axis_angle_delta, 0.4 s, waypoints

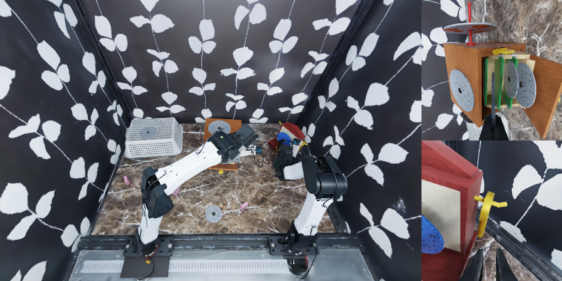R 421 -431 102, 60 -76 -24, -73 -64 21, 17. L 334 -48 260, 65 -14 -74, -75 0 -66, 3. Camera -122 56 856, 64 -1 -77, -1 -100 1

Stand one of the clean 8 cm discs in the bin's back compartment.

right position: 0.0 0.0 0.0; rotation: 0.50 0.62 0.60 0.1; gripper: 1.6
left position: 3.9 2.0 -3.7; rotation: 0.96 0.20 0.21 6.5; gripper: 0.0
